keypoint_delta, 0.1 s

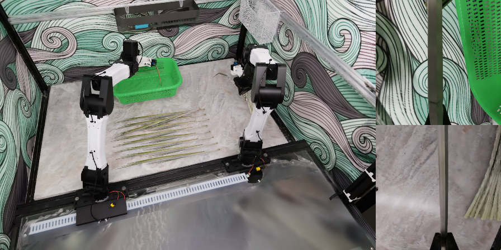R 253 794 893, -9 98 15, 90 2 43, 6. L -275 718 1076, -19 36 91, -17 90 -40, 2. Camera 929, 0 75 66, 100 0 0

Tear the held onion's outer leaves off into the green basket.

R513534501516503493509502486 L481538506483511488483521487
